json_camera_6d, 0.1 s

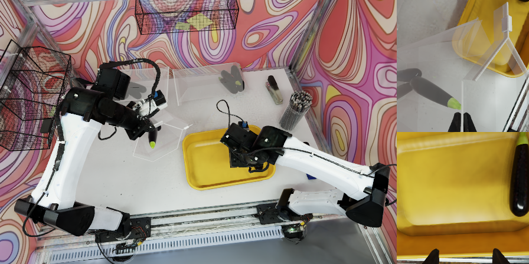R 146 96 751, -6 23 97, 100 -3 7, 50. L -150 -15 674, 44 22 87, 52 72 -45, 1. Camera 865, -3 -50 -86
{"right": {"position": [0.146, 0.096, 0.751], "rotation": [-0.044, -0.972, 0.232, 0.997, -0.028, 0.073], "gripper": 0.050}, "left": {"position": [-0.150, -0.015, 0.674], "rotation": [0.729, -0.654, -0.202, 0.524, 0.723, -0.450], "gripper": 0.001}}

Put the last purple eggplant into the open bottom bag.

{"right": {"position": [0.182, 0.102, 0.769], "rotation": [-0.070, -0.990, 0.119, 0.996, -0.076, -0.045], "gripper": 0.051}, "left": {"position": [-0.150, -0.015, 0.674], "rotation": [0.729, -0.654, -0.202, 0.524, 0.723, -0.450], "gripper": 0.000}}
